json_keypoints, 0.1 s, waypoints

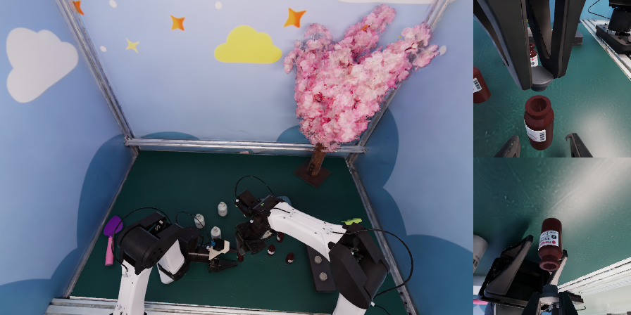R 222 -20 94, -18 36 -92, -86 -51 -4, 17. L 219 6 27, -2 -97 -23, -100 2 4, 45. Camera -56 -1 860, 68 0 -73, -1 -100 0
{"right": {"points": [243.4, -62.9, 204.0, 238.2, -10.1, 94.7, 206.2, -29.3, 93.4]}, "left": {"points": [222.2, 122.8, 54.7, 186.7, 6.5, 28.5, 252.1, 5.5, 26.0]}}

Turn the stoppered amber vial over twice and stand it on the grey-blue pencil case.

{"right": {"points": [245.6, -61.9, 195.5, 232.7, -13.8, 85.8, 215.5, -24.1, 85.2]}, "left": {"points": [226.4, 107.4, 55.0, 191.1, -9.3, 29.5, 257.5, -10.2, 28.2]}}
